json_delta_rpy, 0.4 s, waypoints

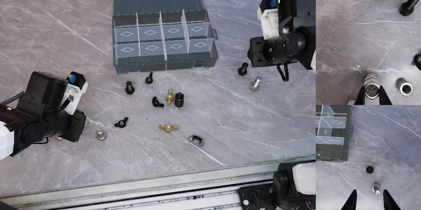R 327 -308 134, 58 -1 -82, 0 -100 0, 40. L 248 160 44, 44 -25 -86, -50 -87 0, 23. Camera -101 6 706, 48 -7 -87, -14 -99 0

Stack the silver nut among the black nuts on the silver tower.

{"right": {"position": {"x": 0.1, "y": 0.0, "z": 0.1}, "rotation": {"roll": 0.2, "pitch": 0.0, "yaw": -0.1}}, "left": {"position": {"x": 0.9, "y": -0.4, "z": 0.5}, "rotation": {"roll": 0.2, "pitch": 0.0, "yaw": -0.1}, "grip": 0.42}}
